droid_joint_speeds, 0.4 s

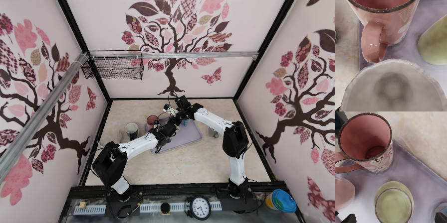R joints 35 117 101 -40 -14 -20, 404 32 140, 30 51 -81, 86 -50 0, 93. L joints -45 92 61 -39 -27 -53, 299 119 91, 55 13 -83, 22 -97 0, 82. Camera -138 75 877, 64 -2 -76, -3 -100 0

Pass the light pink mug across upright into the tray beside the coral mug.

[0.01, 0.00, -0.01, 0.02, 0.00, 0.01, 0.00, 0.00, 0.01, 0.00, 0.00, 0.00, 0.00, 0.32]
